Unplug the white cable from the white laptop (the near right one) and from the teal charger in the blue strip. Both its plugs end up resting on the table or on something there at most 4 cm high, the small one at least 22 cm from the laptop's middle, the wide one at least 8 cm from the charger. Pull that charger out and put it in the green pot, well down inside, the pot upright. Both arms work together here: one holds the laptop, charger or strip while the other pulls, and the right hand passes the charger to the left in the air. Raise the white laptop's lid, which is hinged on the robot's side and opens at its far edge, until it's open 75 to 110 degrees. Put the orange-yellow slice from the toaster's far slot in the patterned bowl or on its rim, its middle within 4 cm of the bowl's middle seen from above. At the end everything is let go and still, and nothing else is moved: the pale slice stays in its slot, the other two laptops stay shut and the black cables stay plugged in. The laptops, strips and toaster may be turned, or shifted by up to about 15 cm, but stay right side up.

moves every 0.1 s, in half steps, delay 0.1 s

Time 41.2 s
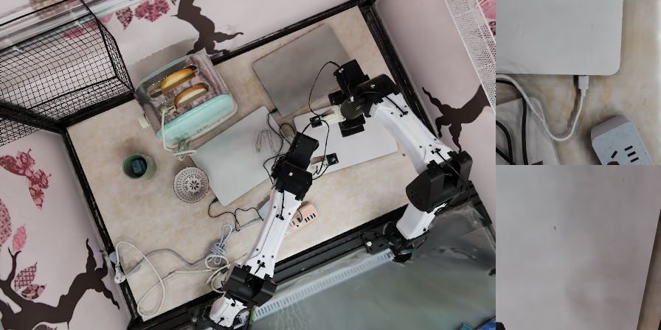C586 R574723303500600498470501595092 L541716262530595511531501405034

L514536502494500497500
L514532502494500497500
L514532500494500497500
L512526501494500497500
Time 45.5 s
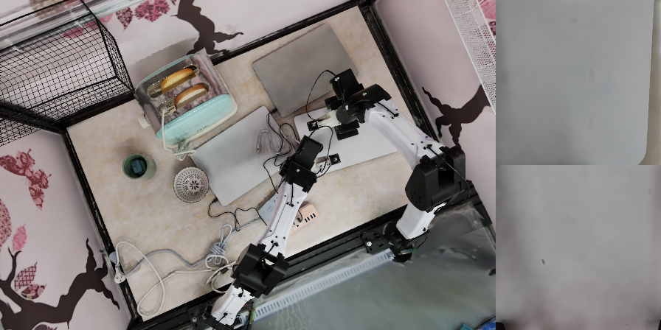C586 R574735304499600501470498595092 L550737264535593512530501405009

R508558495491500495500 L418476471491500509491
R508558495491500495500 L414446471487498513491
R508558495493500495500 L416442471486496518491
R509558495493500493500 L420414473486496518491
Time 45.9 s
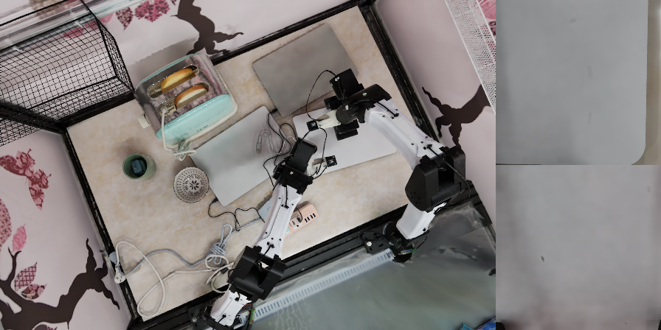C586 R573735303497600501470498595092 L547737264538592512529501404009

R511558495493500493500 L436386485493498513491
R511558495493500493500 L464378498501500506491
R511536495493500493500 L457378515
R511512495493500493500 L438384525
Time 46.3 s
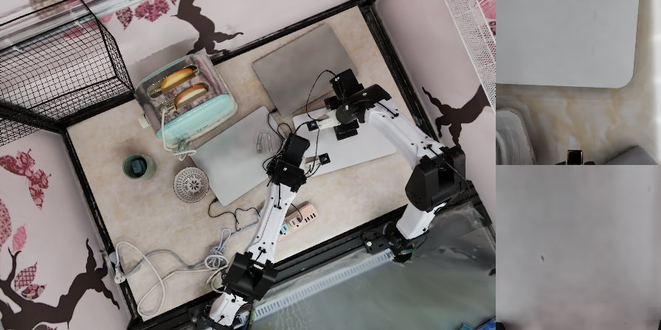C586 R573735303497600501470498595092 L540727262533594507531496405009

R510498497491500493500 L418408539
R508482501493500493500 L408446543
R505470508493500495500 L411488532489504507491
R502462520489498493500 L411512518485506506491
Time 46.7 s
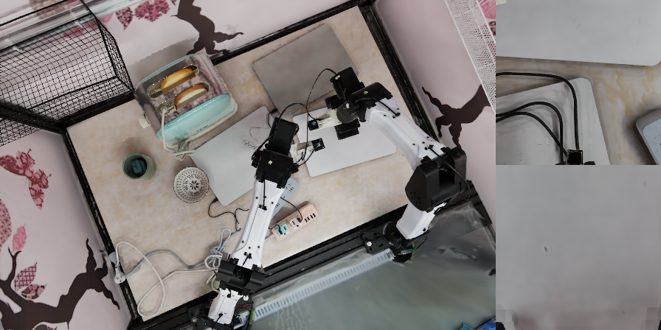C586 R573732304498600500470499595092 L530711273533593515534503406009

R500456532483498490500 L413510510486508504491
R500466532481498490500 L421500499490508501491
R511498507479500488500 L422502487494508501491
R520522478476498487500 L422512471494508499491
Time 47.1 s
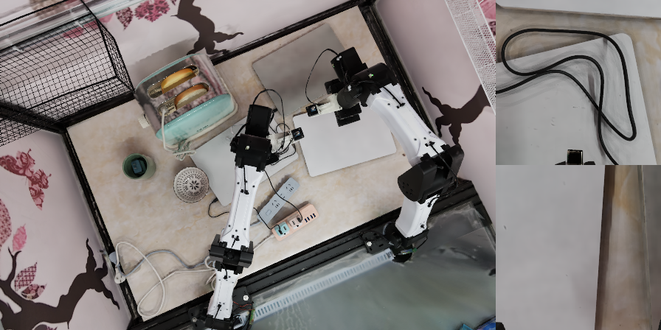C586 R570721312497600502470497595092 L517714278531594511534500406009

R519528474479498488500 L427516464496508498491
R513526487485498492500 L429492476510506497491
R508526497491498495500 L430474488519506494491
R506524499493498495500 L436472489521506494491
